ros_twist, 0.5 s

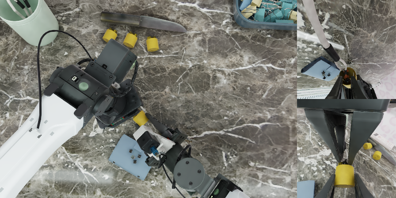R 278 -3 91, 72 61 -32, 69 -69 24, 31. L 303 26 107, -7 -37 -93, 46 -83 30, 16. Camera 225 4 768, 16 -2 -99, -1 -100 2

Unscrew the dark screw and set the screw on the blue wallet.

right_twist: {linear: {x: 0.000, y: -0.001, z: 0.000}, angular: {x: 0.00, y: 0.00, z: 0.00}}
right_gripper: {position: 0.000}
left_twist: {linear: {x: -0.001, y: 0.000, z: 0.000}, angular: {x: -0.01, y: -0.01, z: 0.00}}
left_gripper: {position: 0.017}
